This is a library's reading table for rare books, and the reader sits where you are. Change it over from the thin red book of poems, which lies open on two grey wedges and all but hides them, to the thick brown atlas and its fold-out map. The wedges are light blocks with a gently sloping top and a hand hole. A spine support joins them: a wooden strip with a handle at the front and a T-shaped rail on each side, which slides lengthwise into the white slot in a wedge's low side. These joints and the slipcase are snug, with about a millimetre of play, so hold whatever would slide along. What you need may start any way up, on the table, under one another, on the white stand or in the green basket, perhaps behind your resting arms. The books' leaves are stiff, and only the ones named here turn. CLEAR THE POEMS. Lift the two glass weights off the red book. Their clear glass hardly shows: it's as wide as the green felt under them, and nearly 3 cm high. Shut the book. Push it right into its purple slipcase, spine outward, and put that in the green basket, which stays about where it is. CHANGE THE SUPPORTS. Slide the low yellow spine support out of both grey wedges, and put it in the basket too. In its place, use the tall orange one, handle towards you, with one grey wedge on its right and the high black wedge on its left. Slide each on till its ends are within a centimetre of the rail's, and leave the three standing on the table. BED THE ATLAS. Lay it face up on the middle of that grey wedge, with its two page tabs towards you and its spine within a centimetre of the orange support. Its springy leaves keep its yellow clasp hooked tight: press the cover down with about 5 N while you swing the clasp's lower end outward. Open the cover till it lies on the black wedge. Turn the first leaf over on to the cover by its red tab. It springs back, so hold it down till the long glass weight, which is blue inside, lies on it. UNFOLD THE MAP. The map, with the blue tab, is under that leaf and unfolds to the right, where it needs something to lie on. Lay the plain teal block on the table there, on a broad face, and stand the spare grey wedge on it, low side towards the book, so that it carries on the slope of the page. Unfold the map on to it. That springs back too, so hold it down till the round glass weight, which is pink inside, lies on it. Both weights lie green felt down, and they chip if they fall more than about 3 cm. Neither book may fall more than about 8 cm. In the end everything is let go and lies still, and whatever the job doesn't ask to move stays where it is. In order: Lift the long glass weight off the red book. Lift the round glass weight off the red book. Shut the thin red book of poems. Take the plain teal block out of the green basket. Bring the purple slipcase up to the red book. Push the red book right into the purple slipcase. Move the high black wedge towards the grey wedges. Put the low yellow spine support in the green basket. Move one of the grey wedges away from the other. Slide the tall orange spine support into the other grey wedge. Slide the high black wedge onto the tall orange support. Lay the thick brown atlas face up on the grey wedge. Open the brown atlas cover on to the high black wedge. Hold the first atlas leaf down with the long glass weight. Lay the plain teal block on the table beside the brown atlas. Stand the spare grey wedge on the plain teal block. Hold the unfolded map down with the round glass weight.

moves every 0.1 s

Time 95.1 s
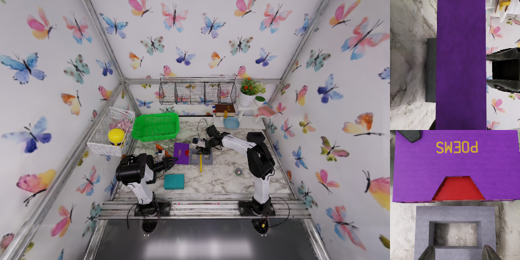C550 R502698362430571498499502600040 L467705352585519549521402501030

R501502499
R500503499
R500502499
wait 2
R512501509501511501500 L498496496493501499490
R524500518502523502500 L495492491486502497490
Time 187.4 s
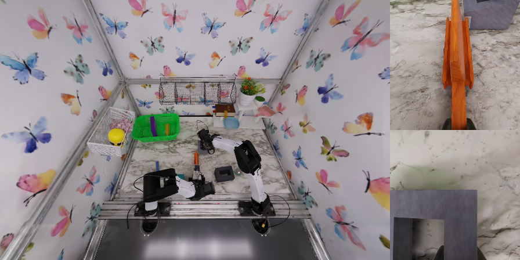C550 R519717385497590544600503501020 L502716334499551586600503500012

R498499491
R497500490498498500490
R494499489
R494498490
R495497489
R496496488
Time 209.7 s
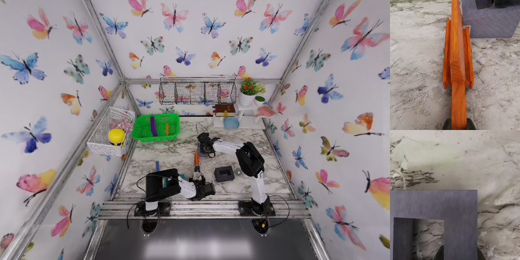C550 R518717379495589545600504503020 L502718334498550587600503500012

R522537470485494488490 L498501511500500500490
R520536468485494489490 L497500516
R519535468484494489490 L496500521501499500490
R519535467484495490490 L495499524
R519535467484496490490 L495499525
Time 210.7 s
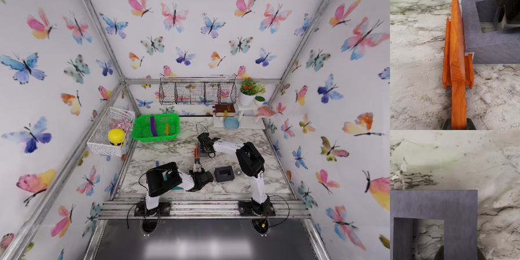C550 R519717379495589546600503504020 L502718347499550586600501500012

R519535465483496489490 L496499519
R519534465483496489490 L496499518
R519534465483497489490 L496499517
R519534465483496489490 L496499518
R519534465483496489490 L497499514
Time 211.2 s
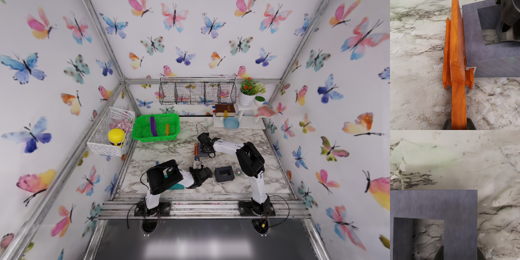C550 R519717379496589546600503503020 L502718352499550586600502500012

R518534465483496489490 L496499513
R518534466483496489490 L496499513
R518533465483496490490 L496499515
R518533466483496490490 L496498516
R518533466483496490490 L496498514
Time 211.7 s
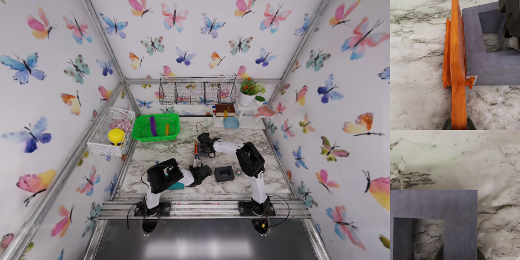C550 R519717379496589546600503503020 L502718355499550586600502500012

R518533466484496489490 L496498511
R518533466484496489490 L496499509
R518533466484496489490 L496499508
R518533466484496490490 L496498508
R518533466484496490490 L496499506
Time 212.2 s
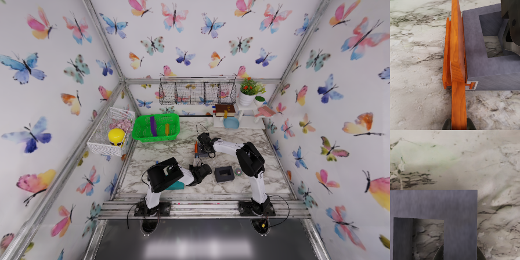C550 R519717379496589546600503503020 L502718356500551586600502499012

R518533466484496490490 L497499505
R518534466483496489490 L497499503
R517534466483496489490 L497499502
R517533466483496490490 L497499502
R518533466483496489490 L497499502
R514527473487497492490 L498499501
R511521478489497493490 L498499501
R510519481491498494490 L498500500
R508515485493498495490
R506512488494498496490 L499500500500499500490
R505510490495498497490
R504508492496499497490 L499500499
R503506494497499498490 L500500499
R503506494497499498490
R502505496498499498490 L500501498500500500490
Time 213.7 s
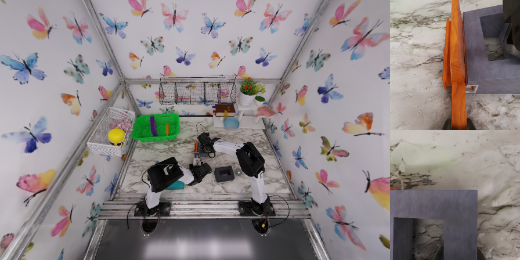C550 R519717379496589546600504502020 L502718357499550586600502500012

R501503498499499499490 L500501498
R501502499 L500501498
R501502499499500499527 L500501498500501500526
R501502498499500499527 L500501498500501500526
R501502499499500499523 L501502498499502500521
L507504495497505499500
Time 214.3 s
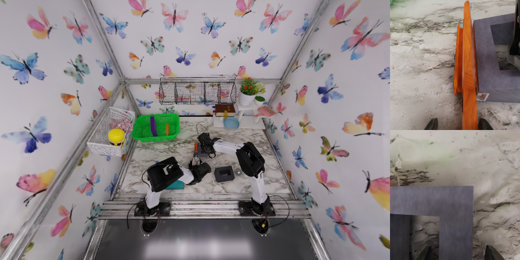C550 R520717378497589545600503503045 L500717358495548588600503504037

L509505494497506499500
L510504495497505499500
L510503496497505499500
L508502497498504499500
L506501498499503499500
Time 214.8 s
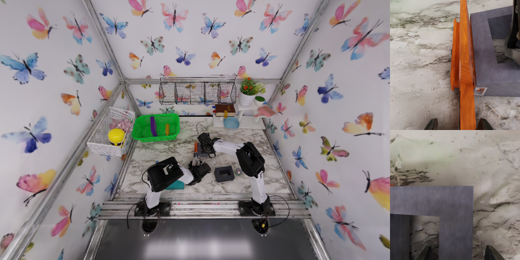C550 R520717378497589545600503503045 L501718357497550586600502502037

L505500499
L503499499
hold
hold
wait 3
R503492491498500499500
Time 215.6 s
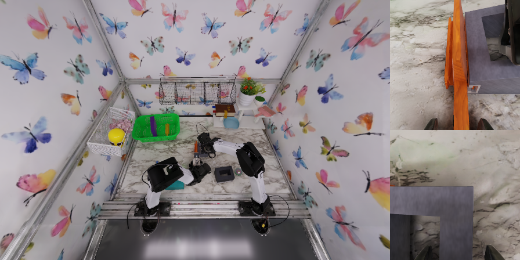C550 R520717378497589545600502503045 L502718357499550586600502500037

R507483482497500497500
R506470478497500498500
R504458476
R502460479
R502467482
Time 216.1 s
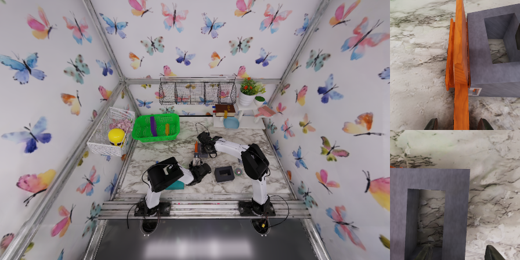C550 R520709373498591542600501504045 L502718357499550586600502500037

R515471486500501500500
R528471489499500500500
R542463491 L497501500499499502500
R552457493 L495503499498499504500
R555454494 L493495493497499505500
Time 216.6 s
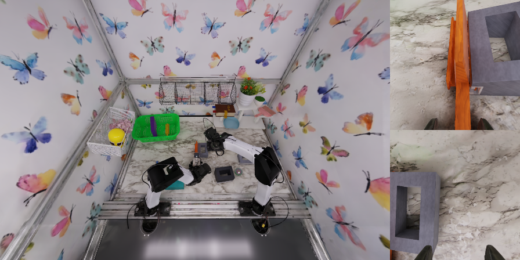C550 R532695372498590544600502502045 L501719357498551586600503500037

R552455492497497500500 L493486489497499506500
R550459489496496500500 L495472487498499505500
R549460489496496500500 L496460489
R546458491498496501500 L497452492
R543457492499496502500 L495451493
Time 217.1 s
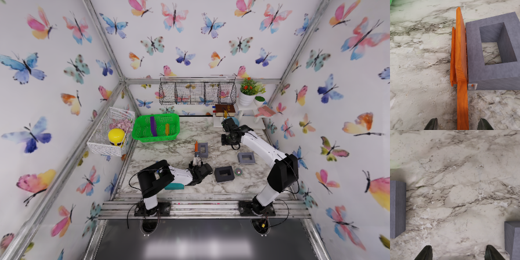C550 R551681372499591542600501501045 L501710353498553585600507499037

R536462493500496502500 L499451495499500501500
R530467494500496502500 L502452497498503500500
R521476495501496502500 L511463495496510500500
R515482497502497502500 L519475492493517501500
R507487496501497502500 L528489486489527505500
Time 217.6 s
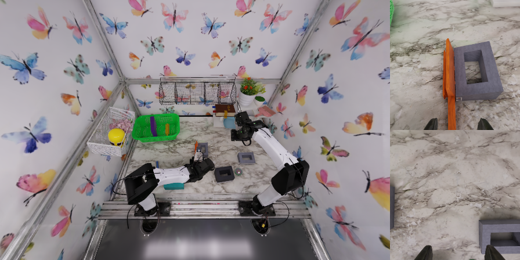C550 R564670373498590544600502501045 L505693351506554584599504490037

R502489496501497502500 L535496482487533507500
R499491496502498502500 L538497480486537508500
R499493496 L538495479487539508500
R499494496 L537494478487539508500
R499494496 L536493477487540508500
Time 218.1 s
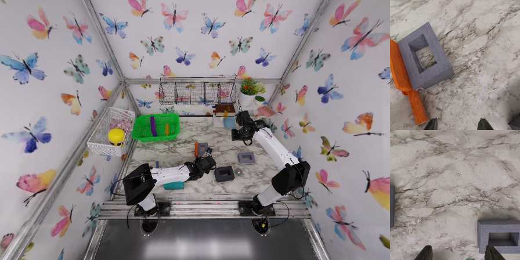C550 R564669373497590544600502502045 L517694345529567568588510453037

R499495497 L534493479486539508505
R500497497 L532497479486539509505
L530503478485538511500
R500503499 L527507475484539512500
R501504500 L526505476484538511500
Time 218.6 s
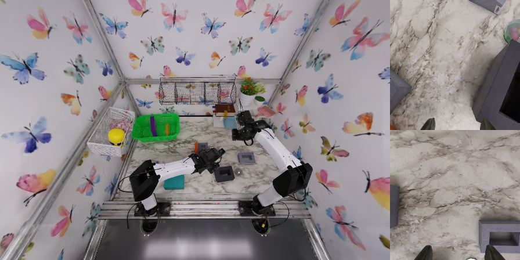C550 R564667372495589545600504503045 L532692339546581537554508416042

R501503500 L525502478485537510500
L522501481487533509500
L519502483489529508500
L514503489492522505500
L511503495495516503500
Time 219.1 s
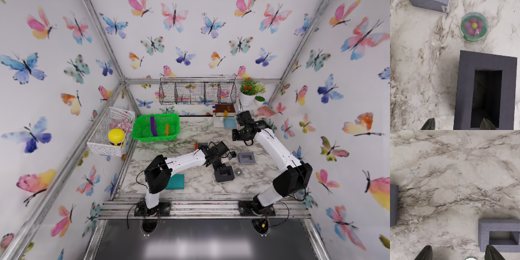C550 R564667372496589545600503503045 L543692335547587513522503403042

L505502497496510501500
L502500498496506500500
L500499498496503499500
L500498499496502499500
L500498500497501499500
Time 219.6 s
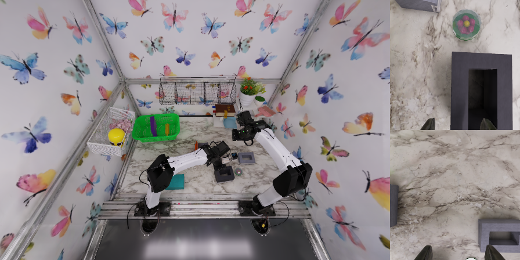C550 R564667372496589545600504503045 L544693334546588510516503401042

L500498500497501499500
L501498500497501499500
hold
hold
hold
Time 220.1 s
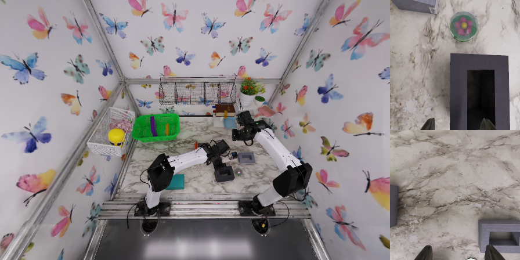C550 R564667372496589545600504503045 L544692334547588507515500401042

hold
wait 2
L506508503502499499500
L513515505503499497500
L515519506503499498500
L514521504
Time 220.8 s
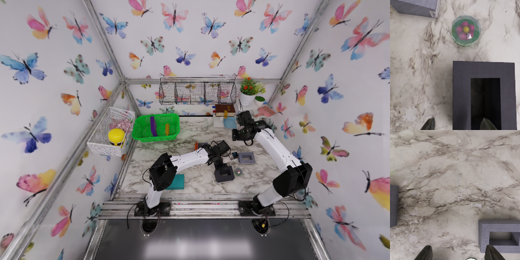C550 R564667372496589545600504503045 L547696336548587507515500401042

L512520503
L511517503
L511516502
L511514500
L510511499
